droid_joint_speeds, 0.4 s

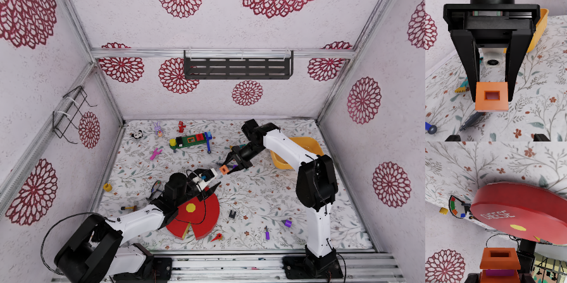R joints 24 121 104 -66 -49 76, 337 -7 147, -24 71 -67, -78 -55 -31, 32. L joints -35 74 24 35 16 22, 284 51 163, 61 -76 -24, -79 -54 -30, 54. Camera -129 61 885, 64 -1 -77, -1 -100 0

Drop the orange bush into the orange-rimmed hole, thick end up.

[0.00, 0.01, 0.02, 0.00, -0.01, 0.01, 0.77, -0.03, 0.19, 0.18, -0.04, -0.06, 0.00, 0.38]
